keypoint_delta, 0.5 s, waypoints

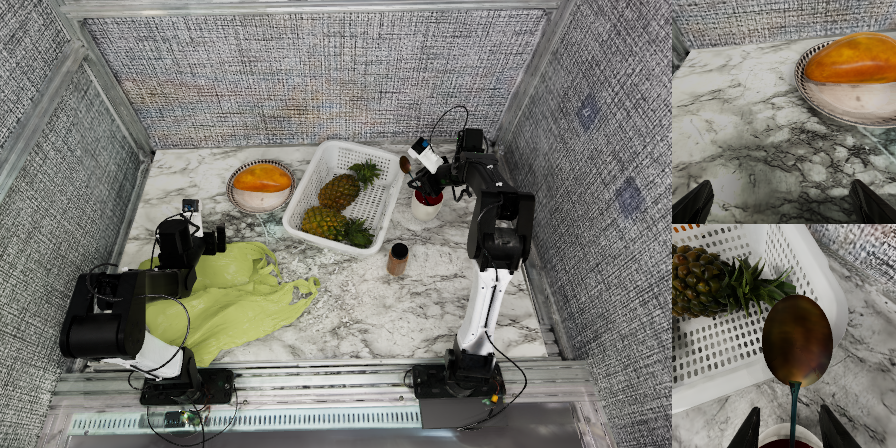R 213 853 705, -59 68 43, 62 4 78, 41. L -359 865 562, -2 47 88, 100 6 -1, 93. Camera 961, -1 84 55, 100 1 0

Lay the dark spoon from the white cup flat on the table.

R497501504508504507504502499
